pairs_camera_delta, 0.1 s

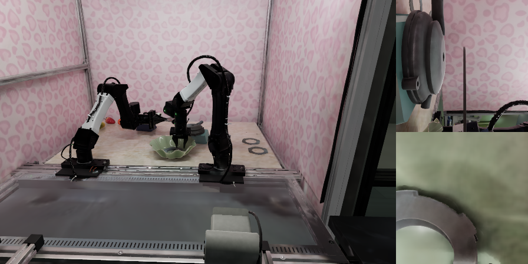R -88 68 1299, -4 87 50, 100 4 2, 30. L -191 -72 1485, 100 2 -10, -2 -95 -31, 2. Camera 536, 0 -94 -33

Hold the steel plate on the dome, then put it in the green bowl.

R: position x=+2 y=+6 z=-1 rotation rx=-0.1 ry=+0.0 rz=-0.1 grip=+1 | L: rotation rx=-0.1 ry=+0.0 rz=+0.0 grip=-2
